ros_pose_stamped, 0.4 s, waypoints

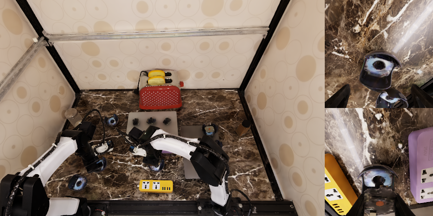R 207 -18 76, 1 1 -100, 95 -33 1, 42. L 213 272 82, -2 1 -100, -87 -50 1, 92. Camera -110 -72 903, 61 0 -79, -4 -100 -3
right_pose: {position: {x: 0.2067, y: -0.0175, z: 0.0760}, orientation: {x: 0.814, y: 0.581, z: 0.008, w: 0.000}}
right_gripper: {position: 0.0419}
left_pose: {position: {x: 0.2133, y: 0.2723, z: 0.0819}, orientation: {x: 0.865, y: -0.501, z: -0.009, w: 0.001}}
left_gripper: {position: 0.0922}

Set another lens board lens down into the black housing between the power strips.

right_pose: {position: {x: 0.2032, y: -0.0202, z: 0.0615}, orientation: {x: 0.811, y: 0.585, z: -0.009, w: 0.002}}
right_gripper: {position: 0.0314}
left_gripper: {position: 0.0925}
